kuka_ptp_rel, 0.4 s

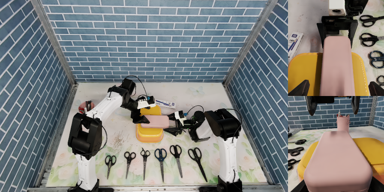R joints 12 133 48 85 -76 1, 354 -70 66, 5 100 -2, 100 -5 -2, 74. L joints -21 112 93 -53 45 63, 357 39 159, -6 -74 -67, -100 6 2, 87. Camera -118 78 887, 64 -2 -77, -1 -100 2

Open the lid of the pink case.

R: GRIP(69.9)
L: PTP_REL {A1 -5.37, A2 3.21, A3 -3.54, A4 12.24, A5 -2.18, A6 -7.83}
L: GRIP(87.9)
